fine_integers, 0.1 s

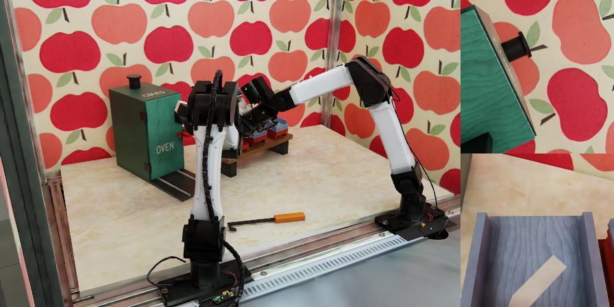R 484 -2 145, 77 25 -59, 32 -95 2, 78. L 454 161 269, 90 37 24, -8 -40 91, 92. Camera -699 577 632, 83 -40 -40, -43 -90 0
48405,-225,14480,-26566,-4437,-13483,7773,45420,16064,26858,11193,11785,18924,9224

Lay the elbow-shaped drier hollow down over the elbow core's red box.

48767,241,13323,-26427,-4617,-13372,6746,45419,16068,26885,11181,11772,18920,9316
